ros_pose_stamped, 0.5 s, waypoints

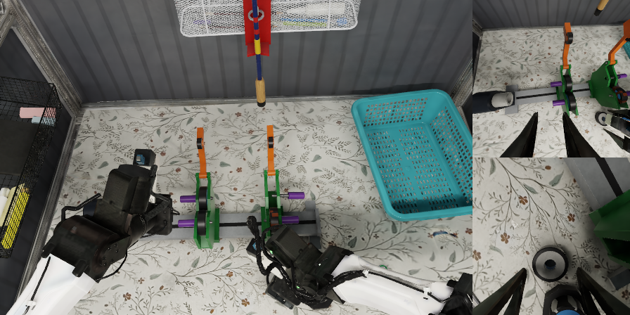R 210 -47 39, 19 31 -93, 86 -51 0, 73. L 304 197 244, 63 -9 -77, -11 -99 3, 33. Camera -16 -7 924, 53 7 -85, 2 -100 -7
right_pose: {position: {x: 0.2099, y: -0.0468, z: 0.0388}, orientation: {x: -0.855, y: -0.485, z: -0.159, w: 0.089}}
right_gripper: {position: 0.0730}
left_pose: {position: {x: 0.3035, y: 0.1971, z: 0.2439}, orientation: {x: 0.941, y: -0.046, z: 0.334, w: 0.032}}
left_gripper: {position: 0.0333}

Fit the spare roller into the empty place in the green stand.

right_pose: {position: {x: 0.2085, y: -0.0446, z: 0.0157}, orientation: {x: -0.853, y: -0.488, z: -0.159, w: 0.088}}
right_gripper: {position: 0.0717}
left_pose: {position: {x: 0.3034, y: 0.1969, z: 0.2438}, orientation: {x: 0.941, y: -0.045, z: 0.334, w: 0.032}}
left_gripper: {position: 0.0336}
